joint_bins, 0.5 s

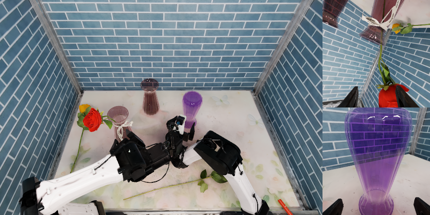R joints 48 134 65 69 75 -2, 432 -71 108, 89 -46 -1, -46 -89 3, 92. L joints -62 73 68 -78 -69 71, 237 196 290, 85 41 -34, -52 75 -40, 51. Camera -119 58 893, 64 -1 -77, -1 -100 0

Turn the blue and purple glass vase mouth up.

118 149 139 166 115 103 255 128 128 128 128 128 128 142
